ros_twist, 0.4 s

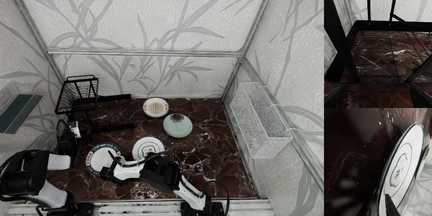R 222 4 20, 64 -38 -67, 58 -33 75, 20. L 385 348 90, 92 15 -37, 18 -98 4, 95. Camera -136 -85 902, 66 -3 -75, -2 -100 3

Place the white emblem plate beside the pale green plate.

right_twist: {linear: {x: 0.003, y: -0.001, z: 0.000}, angular: {x: 0.00, y: 0.00, z: 0.00}}
right_gripper: {position: 0.000}
left_twist: {linear: {x: 0.000, y: 0.000, z: 0.000}, angular: {x: 0.00, y: 0.00, z: 0.00}}
left_gripper: {position: 0.095}
